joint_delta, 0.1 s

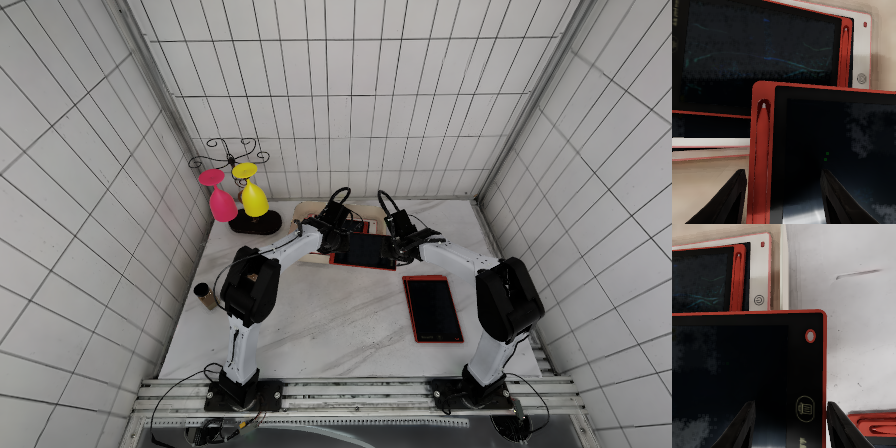R joints 26 104 73 -30 7 34, 407 -129 100, 48 10 -87, -12 -98 -18, 50. L joints -32 118 92 -36 -4 -29, 436 48 97, 43 -20 -88, -9 -98 18, 52. Camera -119 51 892, 63 0 -77, -1 -100 -1

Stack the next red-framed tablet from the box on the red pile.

R509480472575443493499 L479486478547534489499
